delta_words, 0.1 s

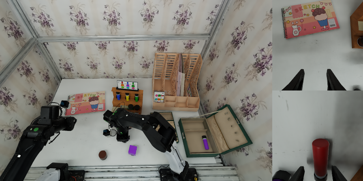R -73 847 335, 8 100 -4, 0 4 100, 45. L -364 696 373, 5 77 63, 100 -1 -7, 39. Camera 873, 0 76 65, 100 0 0

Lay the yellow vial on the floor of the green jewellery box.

R left 15 up 50 away 23 tipaway 7 cw 8 tipleft 7 open 1 L right 0 tipaway 0 close 1
